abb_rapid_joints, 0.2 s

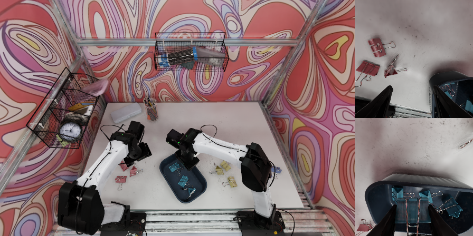R joints 55 117 97 -68 0 105, 233 20 89, 3 2 -100, -78 -63 -4, 49. L joints -14 77 59 -61 -1 -40, 251 244 122, 19 -4 -98, 45 -88 13, 69. Camera -124 63 884, 64 0 -77, -1 -100 0
T_ROB_R: MoveAbsJ [54.8,117.1,97.2,-68.4,0.2,105.2], vmax, fine, tool0;
T_ROB_R: g_MoveTo 49.0;
T_ROB_L: MoveAbsJ [-13.5,76.6,59.1,-61.3,-0.7,-40.3], vmax, fine, tool0;
T_ROB_L: g_MoveTo 68.9;

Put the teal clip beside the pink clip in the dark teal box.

T_ROB_R: MoveAbsJ [55.2,119.6,93.8,-64.7,-0.9,106.1], vmax, fine, tool0;
T_ROB_R: g_MoveTo 33.1;
T_ROB_L: g_MoveTo 68.8;
